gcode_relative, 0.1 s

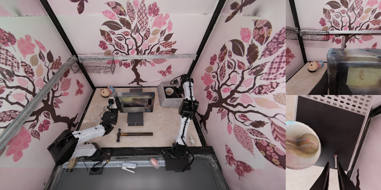R 506 -411 150, 30 4 -95, 26 -96 4, 21. L 340 157 291, 99 0 17, 1 -100 -1, 18. Camera -139 -58 899, 65 0 -76, -2 -100 -1

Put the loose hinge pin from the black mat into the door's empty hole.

T1 G91 G1 X1.6 Y-0.5 Z-2.9 A0.1 B0.0 C0.2 S18.7
T2 G91 G1 X0.0 Y0.0 Z0.0 A0.1 B0.1 C0.1 S0.0
